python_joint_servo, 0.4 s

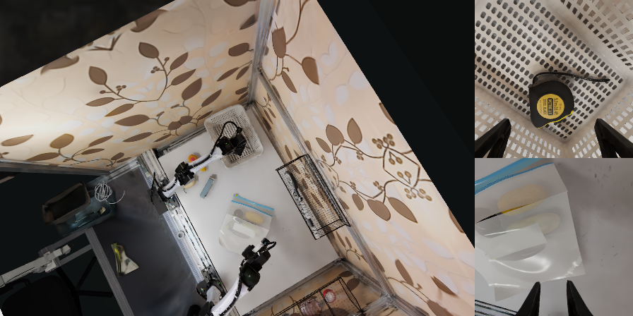R joints 18 94 89 -71 -1 -2, 328 -196 179, 22 9 -97, 35 -94 0, 28. L joints 5 136 128 -70 -6 -31, 510 363 90, 20 12 -97, 58 -81 2, 92. Camera 421 165 1404, 5 9 -99, 87 -49 0
right.servo_j([0.311, 1.645, 1.555, -1.242, -0.010, -0.036])
right.gripper.move(0.028)
left.servo_j([0.083, 2.373, 2.241, -1.229, -0.098, -0.542])
left.gripper.move(0.092)

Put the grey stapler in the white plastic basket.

left.servo_j([-0.025, 1.940, 1.867, -1.221, -0.177, -0.662])
left.gripper.move(0.078)
